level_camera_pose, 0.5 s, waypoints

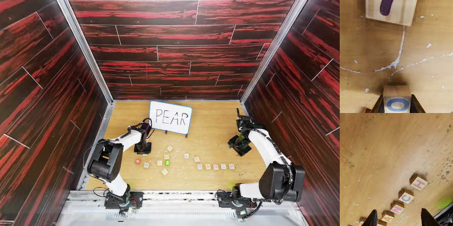R 377 775 339, 0 100 -1, 55 -1 -84, 51. L -165 871 369, 0 100 -1, 100 0 1, 28. Camera 891, 0 78 63, 100 0 0
R594694335500600499555499416051 L459718342500600499600500501028

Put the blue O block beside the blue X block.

R594694335500600499555499416052 L458718342500600499600500500000
